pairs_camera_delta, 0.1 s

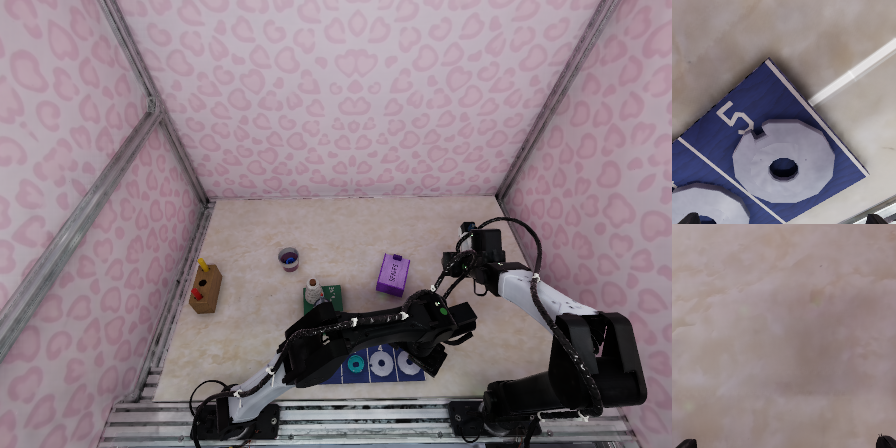R 358 109 913, 0 0 100, 100 -1 0, 80. L 194 335 788, 1 65 76, 78 47 -41, 78. Camera 884, -1 -64 -77

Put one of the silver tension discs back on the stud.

R: position x=+0 y=+0 z=+0 grip=-1 | L: position x=+1 y=+4 z=+6 rotation rx=+0.1 ry=+0.0 rz=-0.1 grip=+1
